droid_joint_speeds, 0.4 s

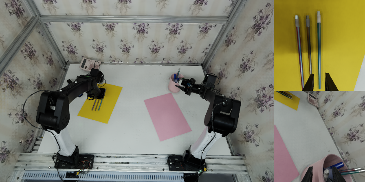R joints -19 110 66 -3 -65 -80, 447 -290 136, 57 77 -30, 75 -33 57, 30. L joints -13 108 76 -45 -1 -5, 384 216 59, 23 -3 -97, -13 -99 0, 16. Camera -118 -30 868, 57 0 -82, 1 -100 1

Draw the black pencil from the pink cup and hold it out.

[0.00, 0.01, 0.01, 0.00, 0.00, -0.01, 0.67, 0.00, 0.00, -0.01, 0.01, 0.00, 0.00, 0.82]
